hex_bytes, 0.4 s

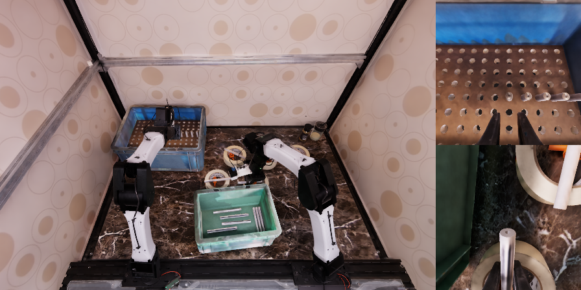R 134 822 473, -23 96 -16, -27 10 96, 11. L -216 727 694, 1 70 72, 100 0 -1, 21. Camera 886, 0 77 64, 100 0 0

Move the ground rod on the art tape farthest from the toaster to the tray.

8D67EA7F58159B57E7FFF800800800800800800C5B
